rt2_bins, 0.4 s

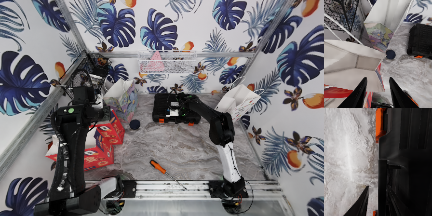R 426 -49 49, 0 30 -95, 100 -5 -1, 37. L 297 354 306, 57 11 -82, 17 -99 -1, 49. Camera -55 58 798, 63 0 -78, 0 -100 0

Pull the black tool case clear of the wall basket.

0 128 128 128 128 128 128 155 128 128 128 128 128 128 121
